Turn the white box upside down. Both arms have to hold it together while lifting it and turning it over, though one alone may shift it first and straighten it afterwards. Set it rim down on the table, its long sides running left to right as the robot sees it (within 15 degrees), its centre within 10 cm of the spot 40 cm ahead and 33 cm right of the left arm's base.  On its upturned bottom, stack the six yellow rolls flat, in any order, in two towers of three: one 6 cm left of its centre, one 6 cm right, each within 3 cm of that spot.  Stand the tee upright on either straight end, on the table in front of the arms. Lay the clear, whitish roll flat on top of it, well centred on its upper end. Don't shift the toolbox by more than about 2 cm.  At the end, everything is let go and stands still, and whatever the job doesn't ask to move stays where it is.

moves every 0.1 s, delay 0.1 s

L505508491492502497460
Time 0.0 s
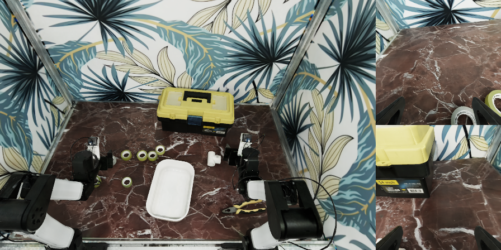C551 R561699381503539592600505495090 L407704378489543590599513506090

L510517482484503494460
L520513474480505491469
L528507471479506488488
L536500469478507487494
L538500467477507487500
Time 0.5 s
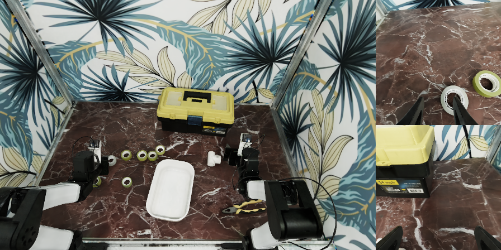C551 R561699381503539592600505495090 L412706371497558582600506500040

L538501463474506488500
L538502460471505489500
L539501457468503491500
L540498454467501493500
L545496450466500497500
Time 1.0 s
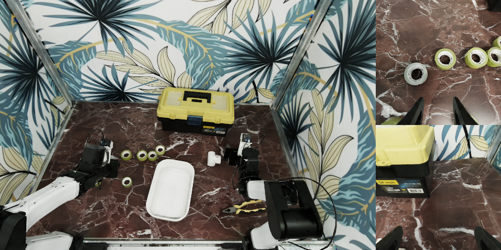C551 R561699381503539592600505495090 L429703361512577562599492490040

L547496448465498501500
L556497453469500504500
L561496458475501507500
L554498463483501507500
L546499467490500506500
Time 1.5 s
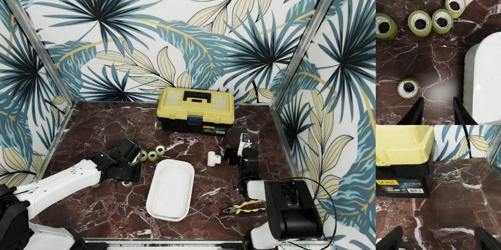C551 R561699381503539592600505495090 L457699346518593532598487483040

L526504475494497505500
L515507482497495504500
L504505492499494504500
L499501498500495503500
L497499501500496503500
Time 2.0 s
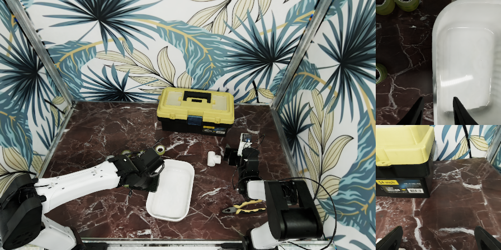C551 R561699381503539592600505495090 L469701337516595526598488483040

L496499501500497503500
L496499501500498503500
L497498501500499503500
L497498500
L498499500
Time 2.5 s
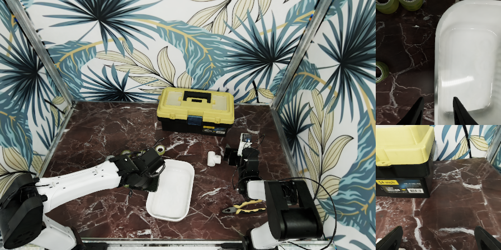C551 R561699381503539592600505495090 L468701338514595526598489485040

hold
hold
hold
hold
hold
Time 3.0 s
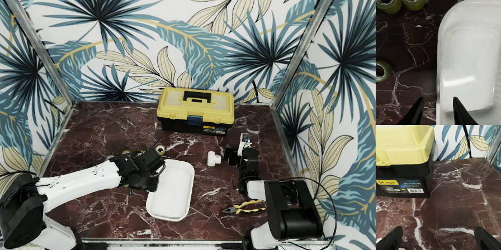C551 R561699381503539592600505495090 L468701338513596526598491485040

L506508507502500498495
L510516513503501496495
L509525514503500497491
L505531511501500498491
L499525505500500500491
L497517503499500501491
